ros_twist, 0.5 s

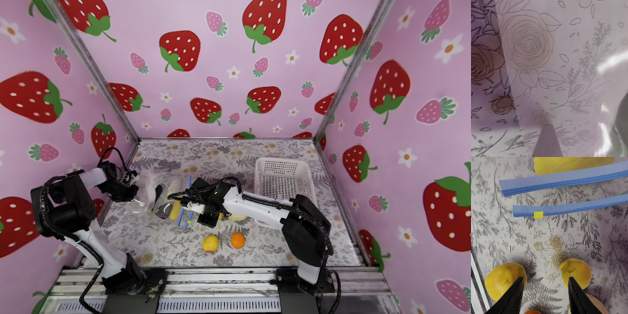R 206 62 102, 6 34 -94, 97 -25 -3, 50. L 329 425 19, 9 -18 -98, 0 -98 19, 0. Camera -51 -55 796, 64 0 -77, -1 -100 0

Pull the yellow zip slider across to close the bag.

right_twist: {linear: {x: -0.009, y: 0.049, z: -0.020}, angular: {x: 0.14, y: -0.16, z: 0.07}}
right_gripper: {position: 0.040}
left_twist: {linear: {x: 0.000, y: 0.000, z: 0.000}, angular: {x: 0.00, y: 0.00, z: 0.00}}
left_gripper: {position: 0.000}
